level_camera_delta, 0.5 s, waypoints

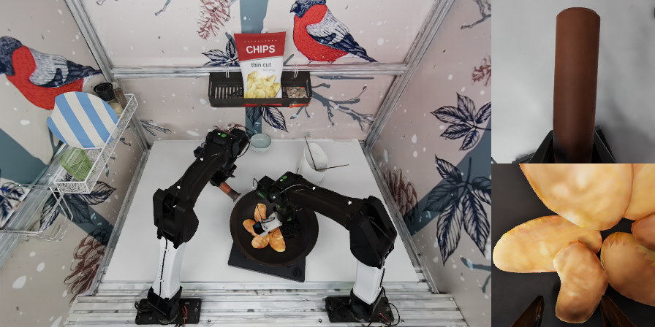R 141 790 354, 16 98 -9, -28 13 95, 53. L -115 701 510, -29 94 19, 59 2 81, 31. Camera 884, -1 77 64, 100 1 0

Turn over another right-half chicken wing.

R495491497502494504499 L500500500500500500493
